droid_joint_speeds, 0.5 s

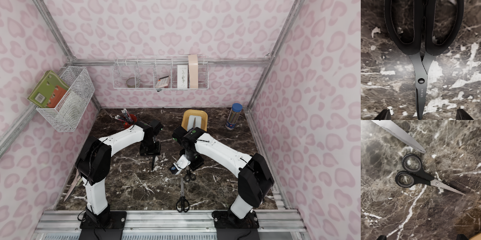R joints 43 95 78 -72 1 -83, 224 -104 139, 3 0 -100, 81 59 2, 56. L joints -31 112 83 -60 1 -33, 309 108 65, -2 -2 -100, 3 -100 2, 56. Camera -113 -59 885, 64 1 -77, 0 -100 -1

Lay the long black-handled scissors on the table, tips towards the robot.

[0.31, -0.08, -0.28, 0.19, -0.01, -0.52, 0.44, 0.00, 0.00, 0.00, 0.00, 0.00, 0.00, 0.37]
